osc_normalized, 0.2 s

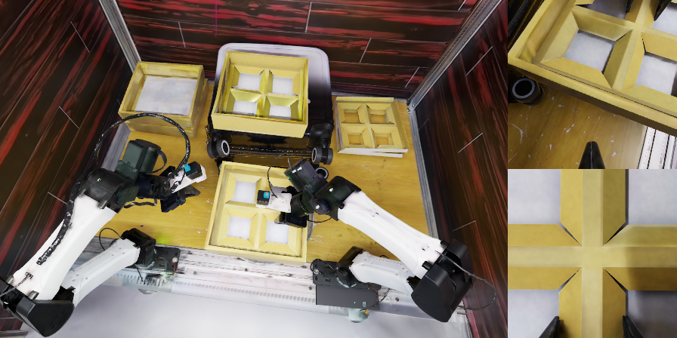R 134 -86 136, 2 48 -88, 100 -4 0, 45. L 149 147 210, 23 -66 -71, -94 -34 1, 0. Camera -132 -25 914, 46 3 -89, 8 -100 1

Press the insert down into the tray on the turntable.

[0.000, 0.002, 0.000, 0.000, 0.000, 0.000, 0.28, 0.000, 0.000, 0.000, 0.000, 0.000, 0.000, 1.00]
